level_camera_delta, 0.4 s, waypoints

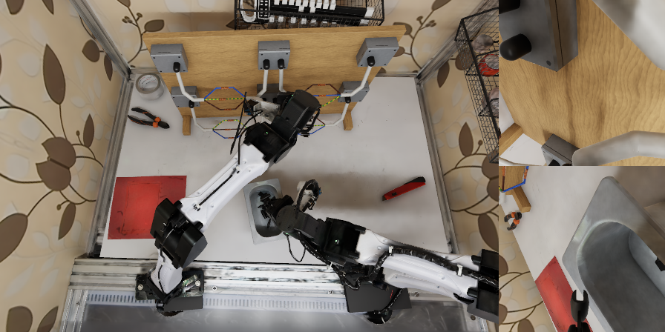R 45 736 139, -53 65 54, 44 76 -48, 1. L 112 627 400, 22 51 83, 0 -85 52, 10. Camera 886, -1 95 32, 100 1 0

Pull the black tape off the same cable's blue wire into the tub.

R506511501501506498499 L505501501500502498490
